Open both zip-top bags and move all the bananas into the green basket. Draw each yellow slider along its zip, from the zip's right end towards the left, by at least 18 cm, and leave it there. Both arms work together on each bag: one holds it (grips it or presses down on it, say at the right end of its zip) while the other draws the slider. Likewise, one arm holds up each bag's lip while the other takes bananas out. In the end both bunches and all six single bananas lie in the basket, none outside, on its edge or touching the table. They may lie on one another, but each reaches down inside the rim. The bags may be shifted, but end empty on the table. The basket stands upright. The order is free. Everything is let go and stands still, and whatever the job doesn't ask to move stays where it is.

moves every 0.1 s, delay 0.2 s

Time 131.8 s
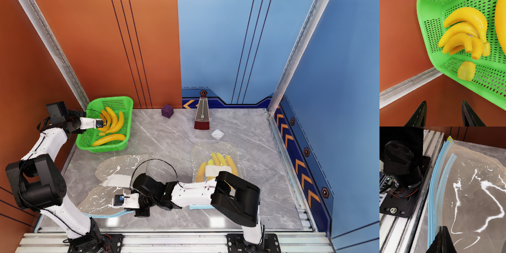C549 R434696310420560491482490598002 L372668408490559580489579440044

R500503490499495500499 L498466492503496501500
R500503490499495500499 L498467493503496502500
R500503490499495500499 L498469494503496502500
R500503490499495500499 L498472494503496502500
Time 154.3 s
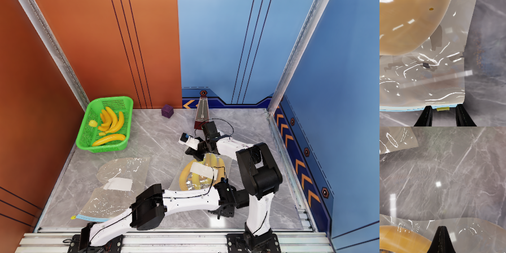C549 R493701380430568521525496597000 L532717320504598519598500480025

R505510494496500496500 L497502499500499501487
R504510493496500497500 L498502499500500501489
R505510494496500497500 L498502500500500501494
R505510494496500497500 L498502500500500501494
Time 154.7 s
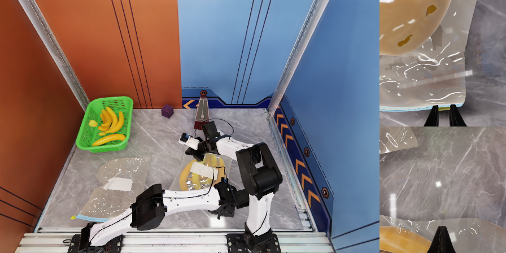C549 R493701380430568521525497597000 L532717320504598520598500480014

R505510494496500497500 L498502500500500501494
R505510494496500497500 L499502500
R505510494496500497500 L499502500
R505510494496500497500 L499502500
R504510493496500497500 L499502500
R504510493496500497500 L499502500
R505510494496500497500 L499502500
R505510494496500497500 L499502500
R505510494496500497500 L499502500
R504510493496500497500 L499502500
R505510494496500497500 L499502500
R505510494496500497500 L499502500
R505510494496500497500 L499502500
R505510494496500497500 L493501501
R505510494496500497500 L488500502
R504510494496500497500 L482500503
R504509493496500497500 L477499502
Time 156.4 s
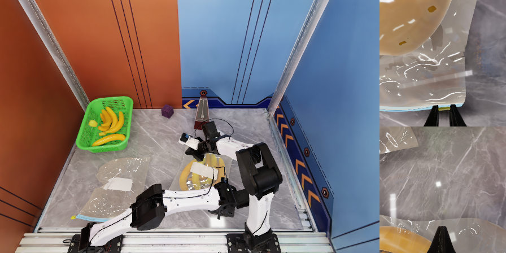C549 R493701380430568520525497597000 L532717320505598520598499480014

R505509494496500497500 L464499506
R505508494496500497500 L453499509499499503490
R505508494496500497500 L446500513499499504490
R505508495496500497500 L444499516499497504490
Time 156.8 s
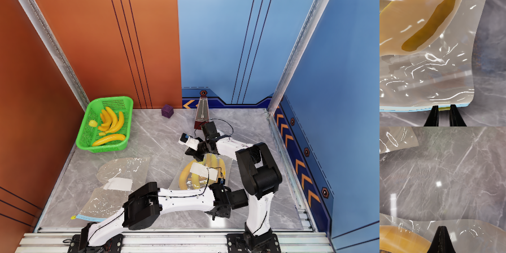C549 R493702379430568520525497597000 L526717319508598520597497477014

R506509494496501496500 L442499517499496504490
R506509495496501496500 L437499521499493504490
R508509494496501496500 L432500525499491506490
R509510494495501496500 L429499529500488507490
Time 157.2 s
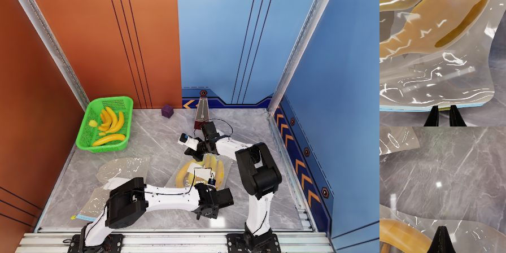C549 R492701379429567520524496597000 L515717318512598518595494468014

R510511493494502496500 L425499531501486508490
R500500500500500500500 L500500500500500500490
L500500500500500500490
R502502499 L508501502500496502490
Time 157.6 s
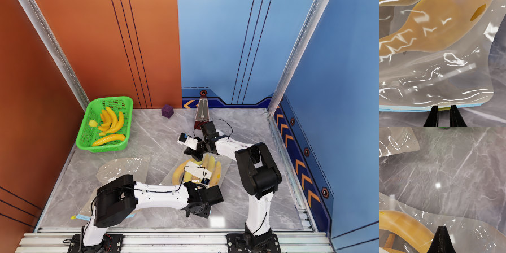C549 R491701380428567521523495597000 L509717319515598516593492463014

L505501502501496501490
L505501501501497501490
L503501501500497500490
L500501502500497500490
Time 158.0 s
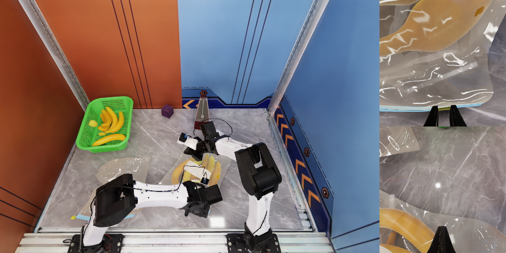C549 R491701380429567521524495597000 L510717319513598515593493464014

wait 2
L500501501501497500514
L500501501501497500508
L500501501500497500506
L497502502
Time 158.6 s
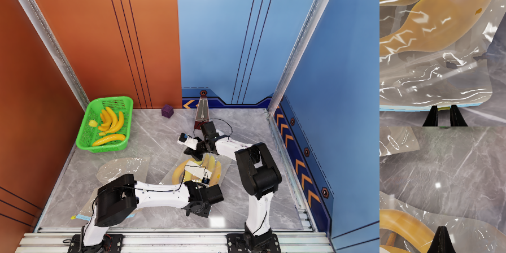C549 R491701380429567521524495597000 L511717319514598516593492465023

L497502501
L497502501
L497502501
R501504499 L497501500505499502500
R501507498 L496501499509500502500
R502511498 L495501500513500503500
R503514497 L495501501516501503500
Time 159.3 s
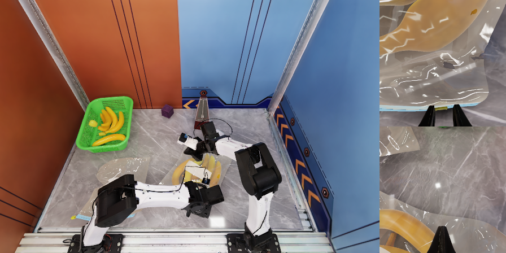C549 R491701380428566521523495597000 L511717319514598517593493465022

R504514497 L494501502512500502491
R505514497498501498500 L494500502507499501491
R506514497497501497500 L495500502503498500487
R505513496497501497500 L494499500502499500489
